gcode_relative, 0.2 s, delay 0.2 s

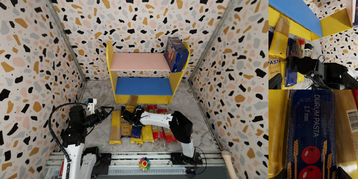R 253 16 46, 44 -10 -89, -17 -99 2, 73. L 206 200 285, 64 -70 -32, -11 -50 86, 94. Camera -126 59 880, 65 -2 -76, -1 -100 1

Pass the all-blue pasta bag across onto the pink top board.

T1 G91 G1 X-0.8 Y-12.4 Z31.4 A3.3 B-3.2 C-1.0 S32.9
T2 G91 G1 X0.0 Y0.0 Z0.0 A0.0 B0.0 C0.0 S94.8
